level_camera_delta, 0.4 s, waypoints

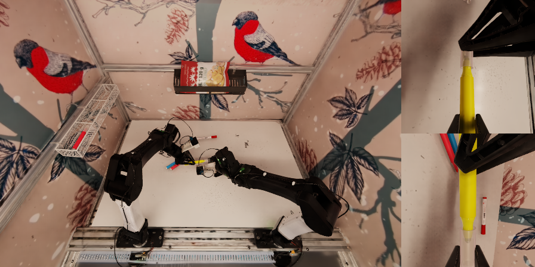R 56 730 422, -44 61 65, -12 -76 64, 15. L -35 730 413, 73 67 -14, 17 -38 -91, 14. Camera 874, 1 77 64, 100 -1 0

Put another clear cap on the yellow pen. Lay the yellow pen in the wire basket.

R469486484500486509485 L523486502505504489486
